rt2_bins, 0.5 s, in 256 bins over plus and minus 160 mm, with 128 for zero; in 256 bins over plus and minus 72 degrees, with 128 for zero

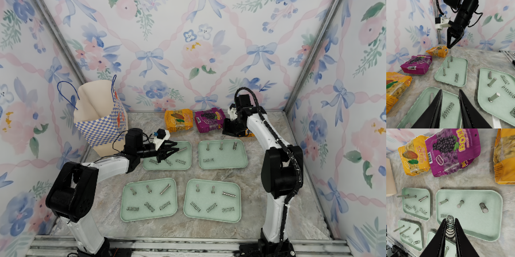R 478 -201 150, 36 36 -86, 1 -93 -38, 16. L 399 34 160, 28 -93 -25, -96 -30 1, 30. Camera -103 -56 878, 64 1 -76, -3 -100 -3

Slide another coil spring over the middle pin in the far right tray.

0 137 102 109 129 132 116 255 128 128 128 128 128 128 170
